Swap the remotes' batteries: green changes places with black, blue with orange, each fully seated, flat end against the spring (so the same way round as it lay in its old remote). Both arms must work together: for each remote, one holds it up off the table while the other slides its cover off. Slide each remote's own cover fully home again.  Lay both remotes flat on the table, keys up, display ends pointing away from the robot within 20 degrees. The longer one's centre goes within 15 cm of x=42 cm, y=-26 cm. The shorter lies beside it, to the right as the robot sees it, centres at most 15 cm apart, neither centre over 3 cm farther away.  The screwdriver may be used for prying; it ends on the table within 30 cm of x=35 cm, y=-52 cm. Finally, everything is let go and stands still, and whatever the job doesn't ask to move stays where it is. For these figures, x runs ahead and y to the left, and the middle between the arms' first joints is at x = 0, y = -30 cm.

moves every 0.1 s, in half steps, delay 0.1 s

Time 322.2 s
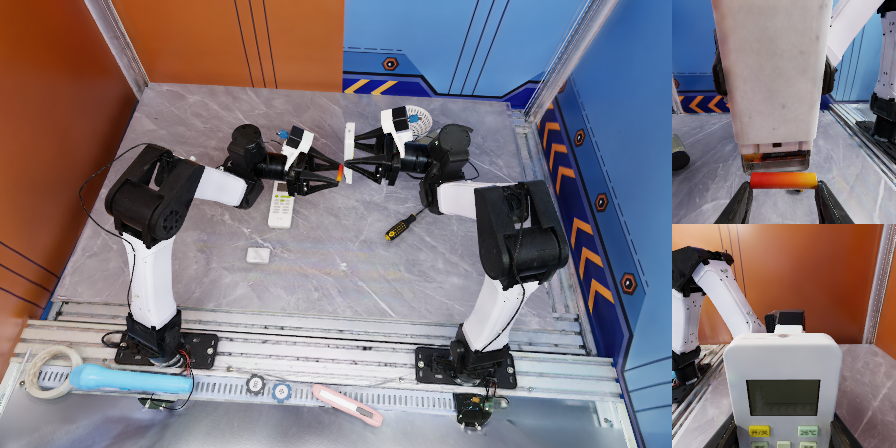C560 R507648373400494506506502600052 L504664372599498484484498401042

hold
hold
L504502500
L508502497
L514502497
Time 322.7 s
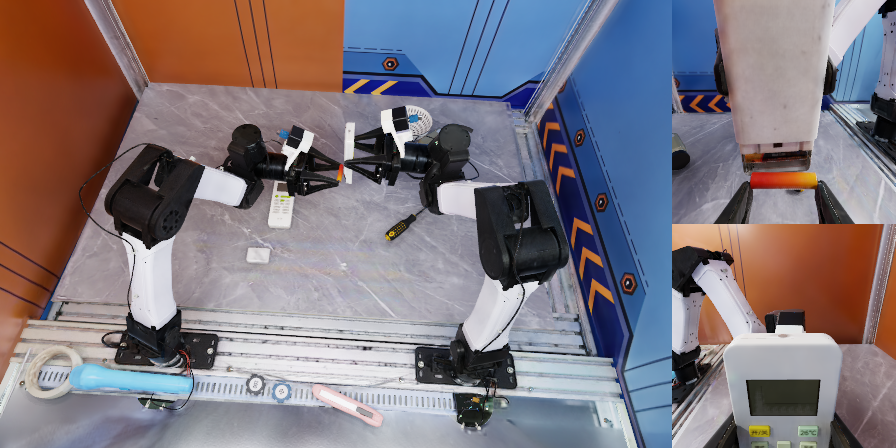C560 R507648373400494506506502600052 L504665372599498484484498401042

L516502499
L510502501
L506500506
L502502506
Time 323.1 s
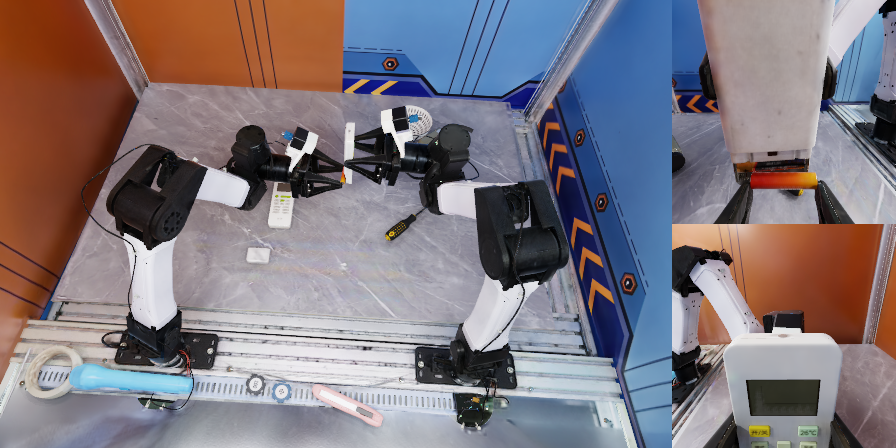C560 R507648373400494506506502600052 L506665371599498484484497401042

L502502506
L502502506
L502502504
L502502504
L500504504
L500504502
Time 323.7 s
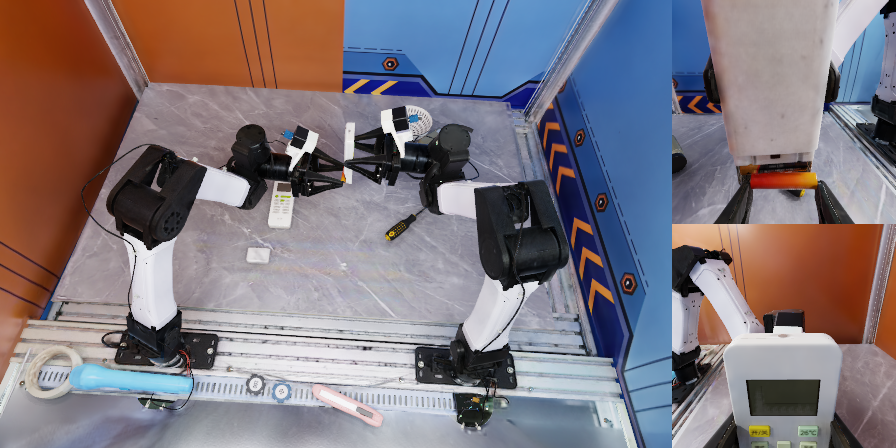C560 R507648373400494506506502600052 L506664372599498484484497401042

L500504502
L500504502
L500504502
L500504502
L500504502
L500504502
L500504500
L500504500
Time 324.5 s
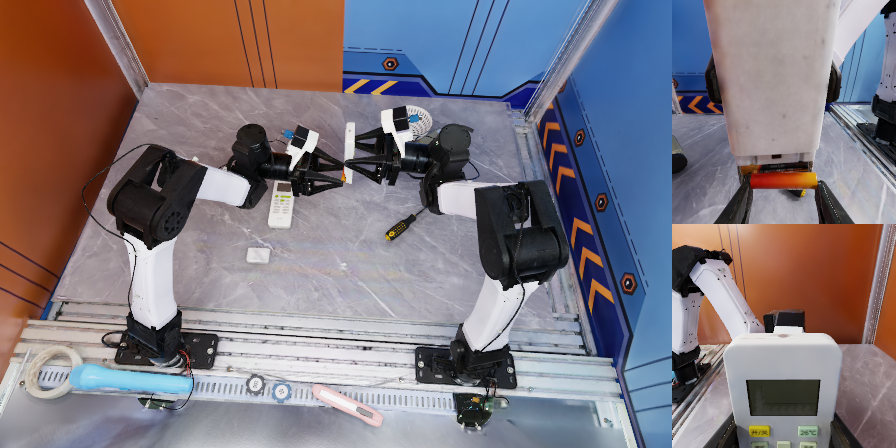C560 R507648373400494506506502600052 L506664372599498484484498401042

L500504500
hold
L500504500
hold
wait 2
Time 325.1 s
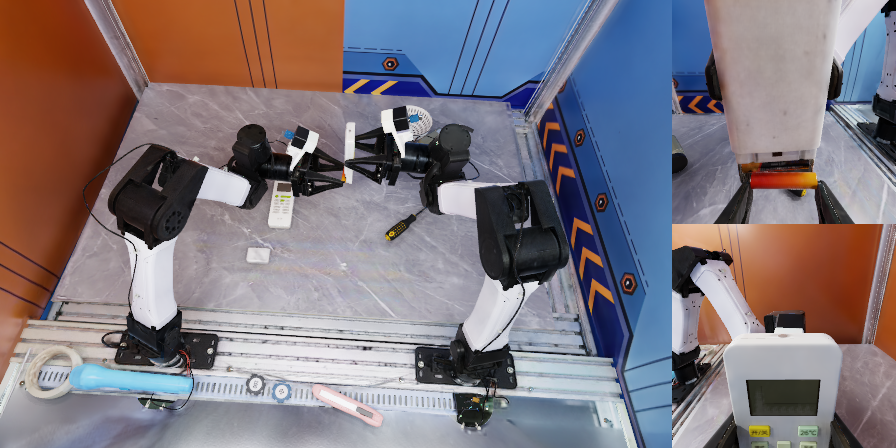C560 R508648373400494506506502600052 L506665372599498484484498401042

L504500498
L510500497
L510500499
L508500499
L508500503
L509500507
L509498513
L507498516
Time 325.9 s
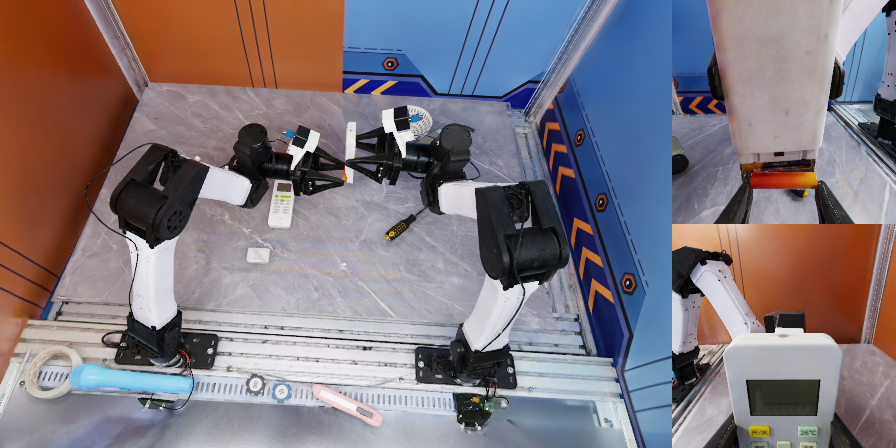C560 R508648373400494507506502600052 L507665373599498484484499401042

L505498520
R498502496 L504500524
R498502494 L502502530
R495502492 L502502532
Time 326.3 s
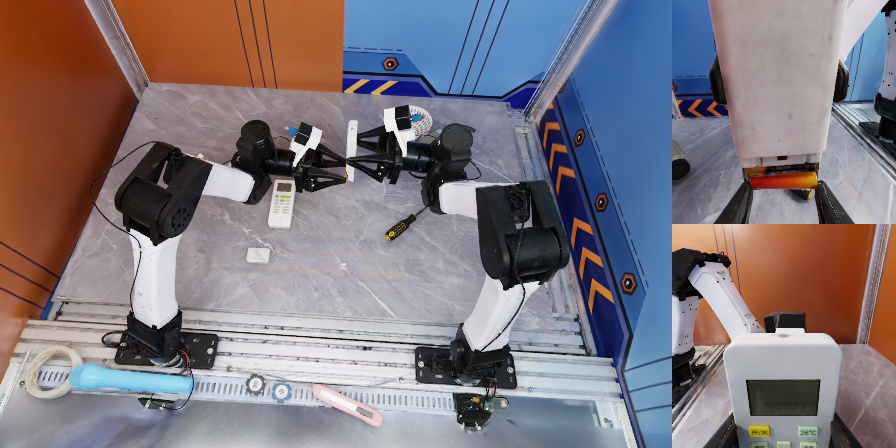C560 R509647374401494509509501600052 L508664374598498482482500402042

R493502488500494500490 L502502528496496502500
R491502489500492500490 L502504524494494502500
R491504487498492500490 L501504520494486502500
R491506487498492498490 L503506520492480503500
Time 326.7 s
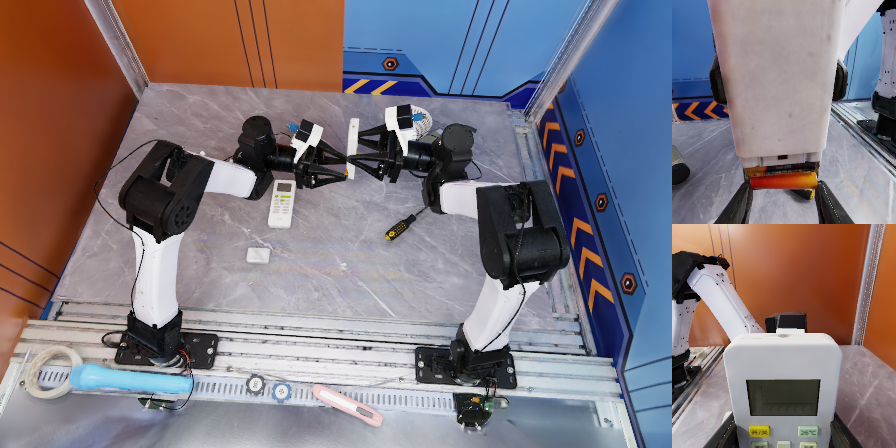C560 R509647375401493511511501599052 L508664375598498479479502402042

R491506487498492498490 L505506520492474503500
R491506487498492498490 L505506522490468503500
R491504487498492498490 L503502522490464503500
R493504486498492500490 L506502524490462503500
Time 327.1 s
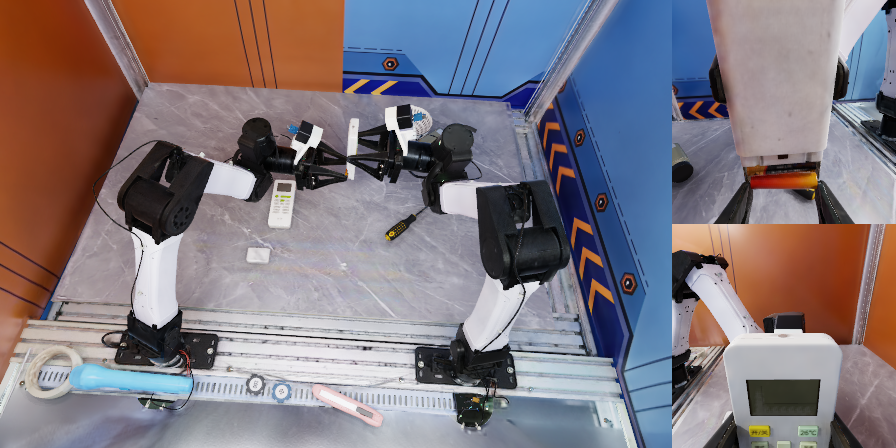C560 R509647375401493510510501599052 L509664375598498482482502402042

R493504488498492500490 L510502523492466503500
R493504488498494500490 L514502525492470503500
R493506488498494498490 L514504523492474503500
R491506489498492498490 L511504521490476503500
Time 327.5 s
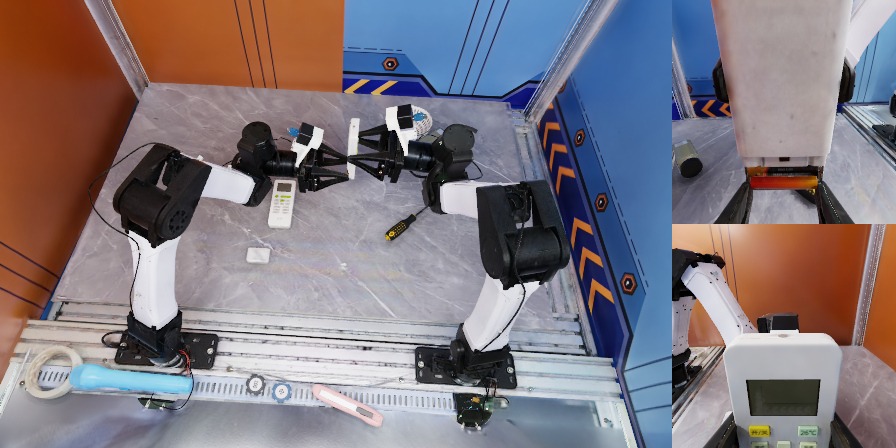C560 R509647375401493511511500599052 L509664376599497489489502401042

R489506487496492498490 L509504521490478503500
R489506487496492498490 L507504522490478503500
R489506487496492498490 L507504516490478503500
R489506487496492498490 L505504510490478503500
R489506487498492498490 L502504504490478503500
R489504489498494500490 L500502500492480503500
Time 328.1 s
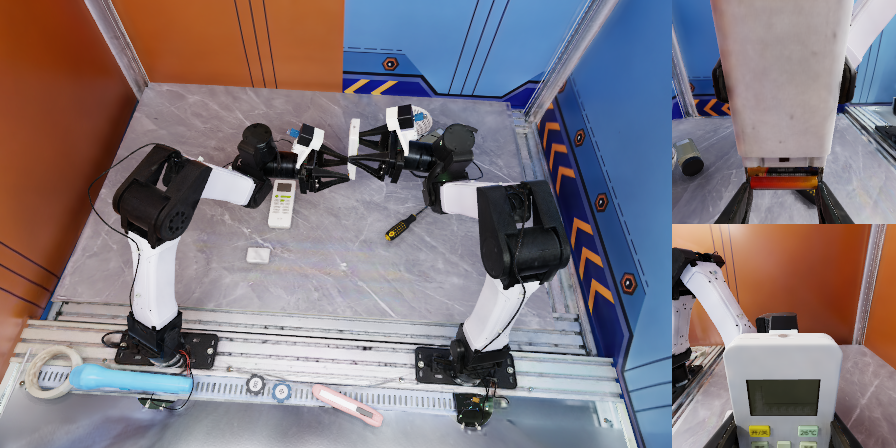C560 R509647375401494510510501600052 L510664375600498491491501400042

R489502491 L500502504492482503500
R490502495 L503500508494484502500
R492502497 L503500510494484502500
R492502497 L503500510494484502500
